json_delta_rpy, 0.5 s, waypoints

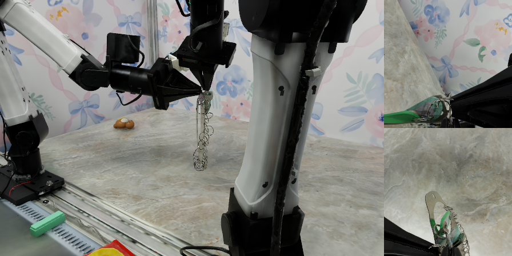R 233 -57 244, 41 28 -87, 32 -94 -14, 2. L 225 -30 229, 29 -95 -10, -45 -22 87, 2. Camera -304 -423 361, 76 57 -31, 60 -80 -1

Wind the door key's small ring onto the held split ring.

{"right": {"position": {"x": 0.4, "y": 2.3, "z": 0.8}, "rotation": {"roll": 0.7, "pitch": 0.0, "yaw": 0.6}, "grip": 0.00}, "left": {"position": {"x": -0.8, "y": -0.7, "z": -3.5}, "rotation": {"roll": 0.8, "pitch": 0.8, "yaw": -0.3}, "grip": 0.00}}
